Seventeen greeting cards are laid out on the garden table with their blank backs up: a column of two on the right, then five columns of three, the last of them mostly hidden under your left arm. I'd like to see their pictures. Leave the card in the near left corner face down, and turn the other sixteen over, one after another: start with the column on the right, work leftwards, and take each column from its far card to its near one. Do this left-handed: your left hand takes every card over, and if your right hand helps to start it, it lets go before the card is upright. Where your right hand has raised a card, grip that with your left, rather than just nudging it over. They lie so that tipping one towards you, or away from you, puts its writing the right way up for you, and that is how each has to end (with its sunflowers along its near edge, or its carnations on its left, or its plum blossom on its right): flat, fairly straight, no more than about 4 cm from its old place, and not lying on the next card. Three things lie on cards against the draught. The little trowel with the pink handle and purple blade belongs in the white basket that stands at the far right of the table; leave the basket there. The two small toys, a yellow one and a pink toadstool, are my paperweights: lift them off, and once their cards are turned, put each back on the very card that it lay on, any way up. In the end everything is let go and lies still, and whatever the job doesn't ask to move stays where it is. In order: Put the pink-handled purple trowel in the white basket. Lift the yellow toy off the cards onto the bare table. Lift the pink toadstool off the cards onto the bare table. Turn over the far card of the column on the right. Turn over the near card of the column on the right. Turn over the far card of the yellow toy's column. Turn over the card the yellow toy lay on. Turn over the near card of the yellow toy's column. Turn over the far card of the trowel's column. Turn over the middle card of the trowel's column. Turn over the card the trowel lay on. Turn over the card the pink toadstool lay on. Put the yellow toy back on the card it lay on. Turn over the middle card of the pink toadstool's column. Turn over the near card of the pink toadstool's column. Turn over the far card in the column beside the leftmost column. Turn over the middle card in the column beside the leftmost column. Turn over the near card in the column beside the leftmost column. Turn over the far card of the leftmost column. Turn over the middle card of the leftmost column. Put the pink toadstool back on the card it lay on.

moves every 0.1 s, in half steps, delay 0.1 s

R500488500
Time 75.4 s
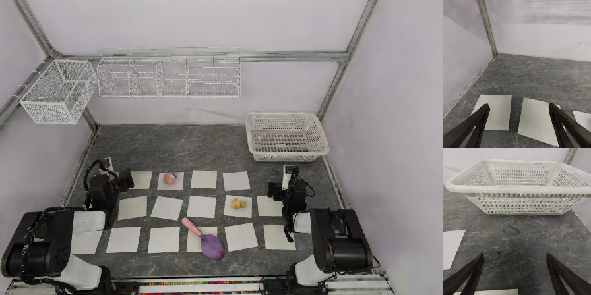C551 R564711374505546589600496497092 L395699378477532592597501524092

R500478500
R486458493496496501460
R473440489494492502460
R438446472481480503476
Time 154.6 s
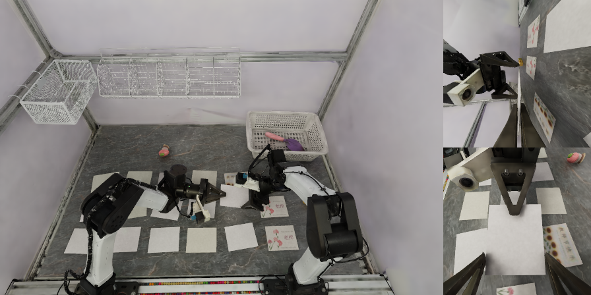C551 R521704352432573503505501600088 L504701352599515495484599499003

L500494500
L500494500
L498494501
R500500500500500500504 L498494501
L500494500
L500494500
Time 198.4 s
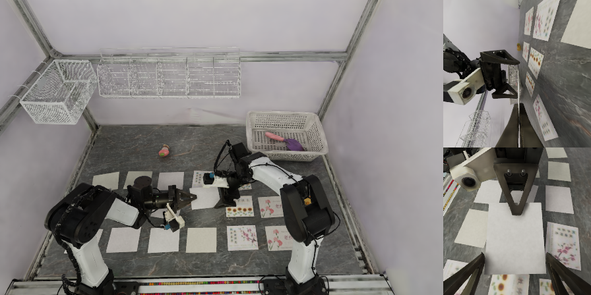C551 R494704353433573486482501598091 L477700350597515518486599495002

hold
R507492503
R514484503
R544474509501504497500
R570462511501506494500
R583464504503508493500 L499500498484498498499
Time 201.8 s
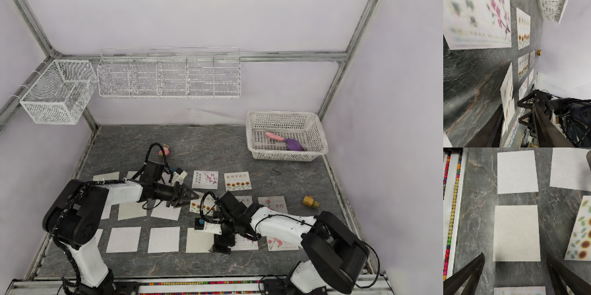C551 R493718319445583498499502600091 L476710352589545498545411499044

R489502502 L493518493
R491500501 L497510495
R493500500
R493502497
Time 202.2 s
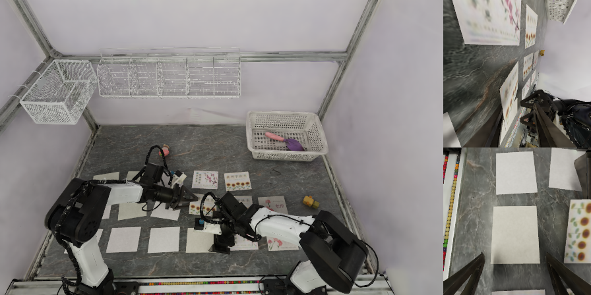C551 R492718320444583499500501600091 L475713351588547498547412502045

R495502496
R495502496
hold
hold
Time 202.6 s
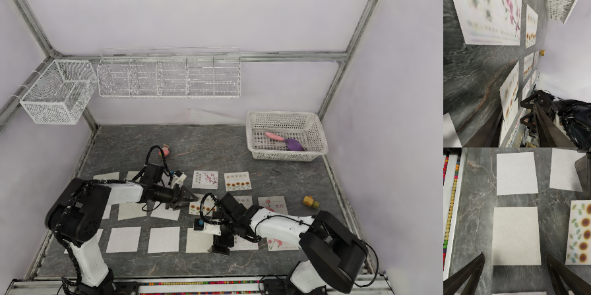C551 R492718319443582499500501600091 L475713351588547498547412502045

hold
hold
hold
R502508499 L493498500
R502516499 L483500500
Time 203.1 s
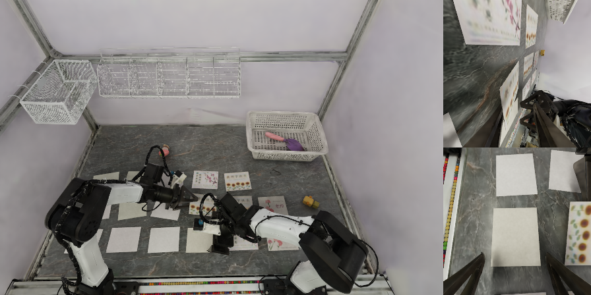C551 R491718319443582500500501600091 L475713351588547498547412501045

R502520499 L464494500
R500518500 L452490497
R498508504 L454472493
R496504505 L463454489499506496500
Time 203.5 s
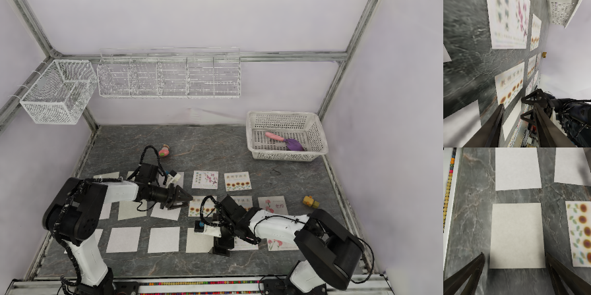C551 R492722319444583499500502600091 L468715352587549500549413504045

R496500505 L482442491503508493500
L492436496505508494500
L501446497505506494500
L504458495504504492500
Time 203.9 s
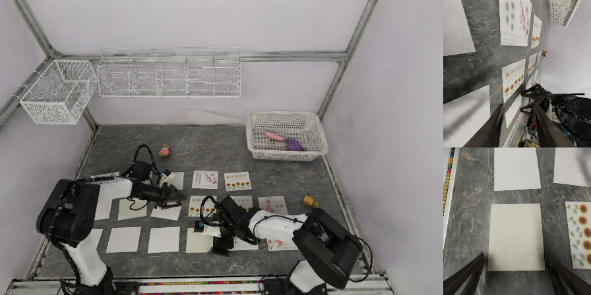C551 R492722319443582499500501600091 L464712352587549498549413504045

L505464497503504493500
L504466499504502492500
L504466499505502494500
L506466501505502494500
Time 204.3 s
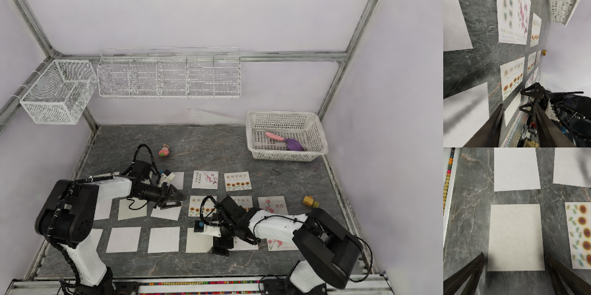C551 R491722319443582499500501600091 L464711351587549498549413504045

L506470501505502494500
L504480502
L504490502
L502496503
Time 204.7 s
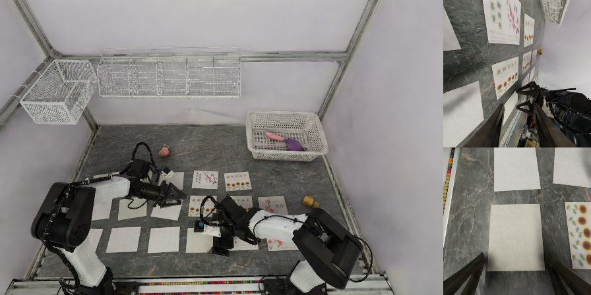C551 R491722319443582499500501600091 L464707351588547498547412502045

hold
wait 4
R498502501
hold
R498502501
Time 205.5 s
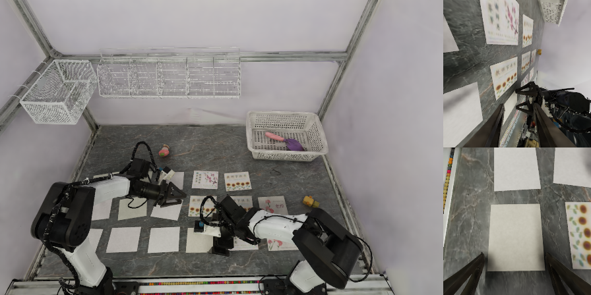C551 R492722319443582499500501600091 L464707351589546498546411501045

R498500501
R498502501
hold
R499504498
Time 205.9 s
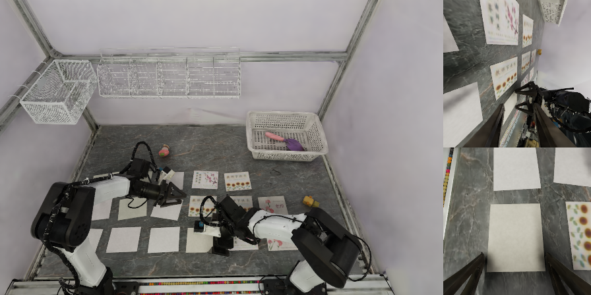C551 R491722319443582499500501600091 L464707351589546498546411501045

R499506498
R500508500
R500506500
hold
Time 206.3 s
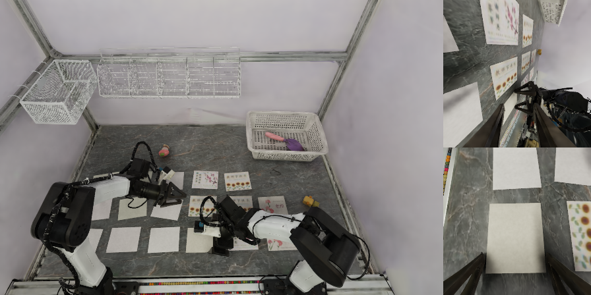C551 R491723319443582499500501600091 L464707351589546498546411501045

R501504497
R502504499
R503504498
R503504498
R502504496
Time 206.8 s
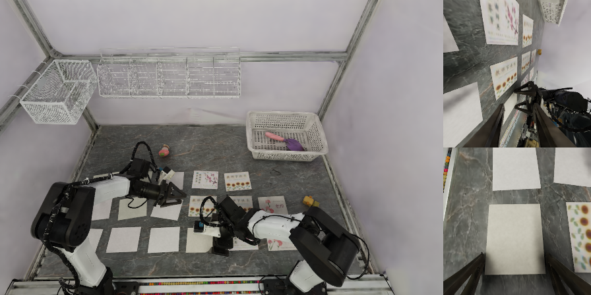C551 R491723319443582500500500600091 L464707351589546498546411501045

R502504496
R503504498
R503504498
R503504498
R503504498
R503504498
R503504498
R503504498
R504504499
R504504499
R503504498499500498494 L500496493513508501526
R503506498499500498494 L501492487529514500526
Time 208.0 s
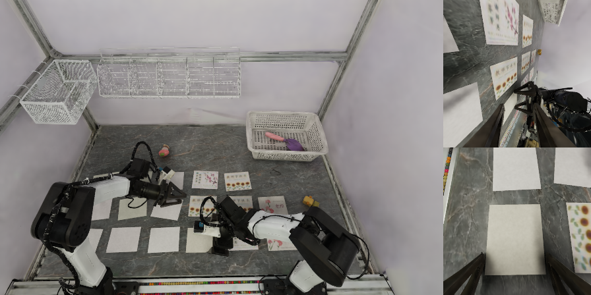C551 R491723319442582500500500600090 L464707351589546498546411501051

R503496498 L504486473564530498514
R503488498 L506480459594544496500
R506466498 L513480445623558496500
R507444500 L518482442639566495500
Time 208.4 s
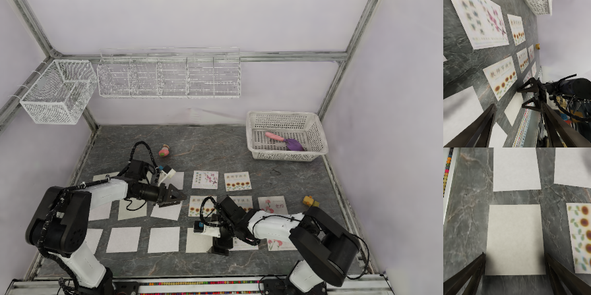C551 R491723319442582499499500600088 L464705349589545500543415470071

R521424503501500512500 L521484442651568494500
R530408509504500524500 L521486445656568495500
R547408512505498540500 L522486447660568493500
R559420501505494547500 L523486448664568493500
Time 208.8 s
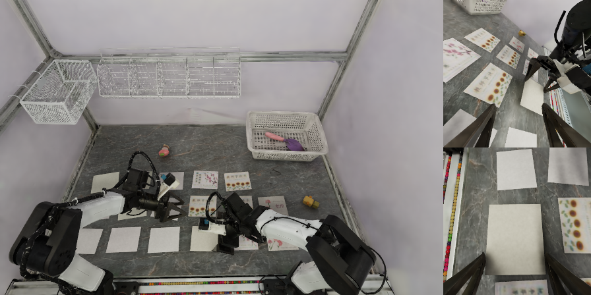C551 R498714320439579501503502600088 L468701338591542500517464408071

R548440492502490542500 L521490449664564493500
R528446488504486538500 L523492448666562491500
R500452490506484530500 L524492450665560490500
R490460490506486523500 L525490452666558489500
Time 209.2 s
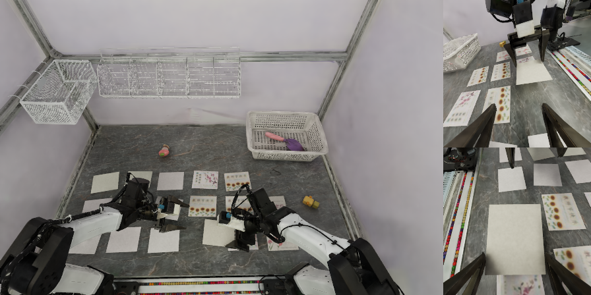C551 R507711320430571501505504600088 L471700330593537501489529405071

R485464496507490517500 L526492453664552488500
R486466500507492514500 L527492455661550488500
R488468503509494513500 L537496465636540487500
R489470505508496512500 L546498476613530489500
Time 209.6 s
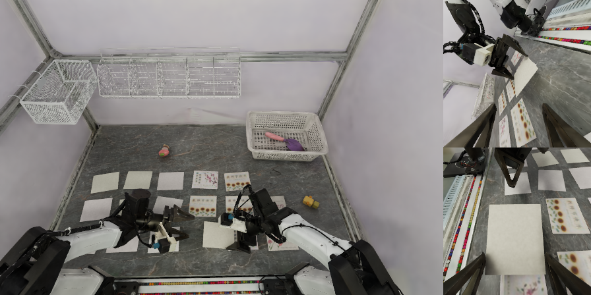C551 R507710318427568498501504600088 L476699321595531499472585456071

R490472507507496510500 L555506489576516492500
R493480507506498508500 L561516497545506496500
R495486506505500504500 L551516507525498498476
R496488508 L539508512515496497476
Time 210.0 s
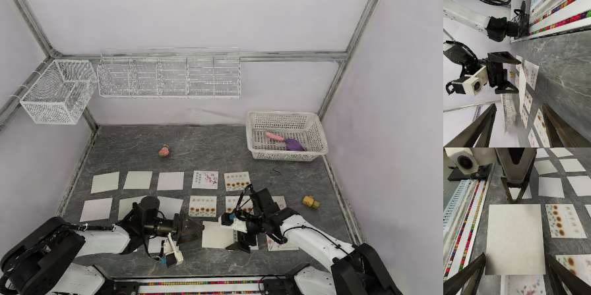C551 R506708318424565497499503600088 L485701317596528497472596493066

R496492508 L523496516512494497487
R497496507 L512492514508494497500
R499498506 L504498507
R499500503
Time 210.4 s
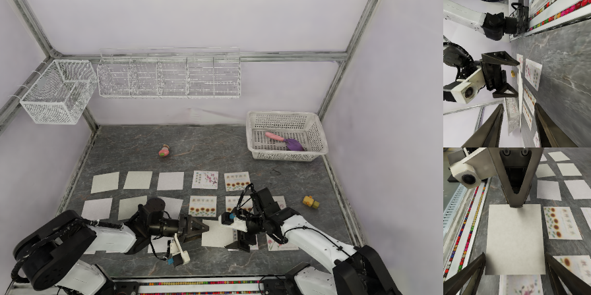C551 R505706319424564498499501600088 L488701319596527500473596498048

hold
hold
R502502503
R502502503 L500504500
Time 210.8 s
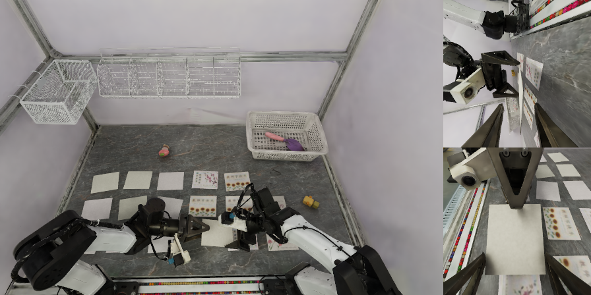C551 R505706319423564499499501600088 L489700319596527501474596499048

L499504498
L499504498
L499504498
L499504498
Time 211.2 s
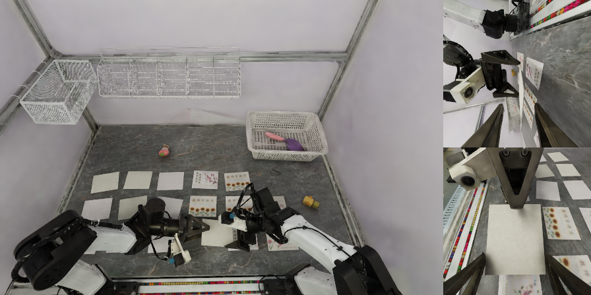C551 R505706319424565499499501600088 L489700319596527501473596498048

L499504498
hold
hold
hold
L499502498500500500460
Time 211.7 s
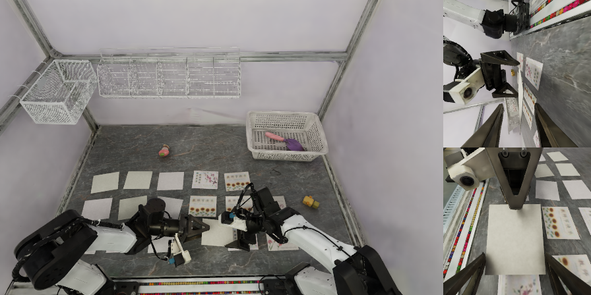C551 R505706319424565499500500600088 L489701319596527501473596498048

L499502498500500500460
L499502498500500500472
L499500498500500500493
hold
